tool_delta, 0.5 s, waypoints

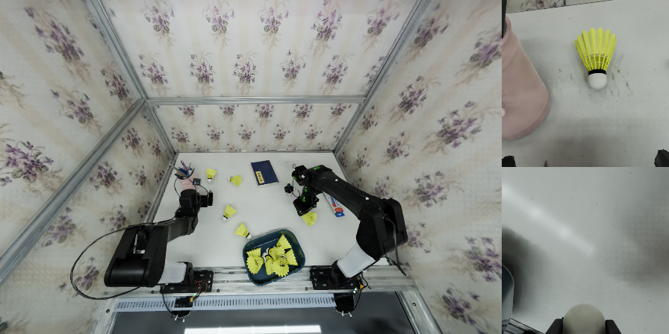R 243 693 313, 0 99 -16, 79 10 60, 24. L -255 713 433, -4 47 88, 100 9 -1, 89. Camera 791, 1 76 65, 100 -1 0

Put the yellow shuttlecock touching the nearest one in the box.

R470399495510491535490 L500500500
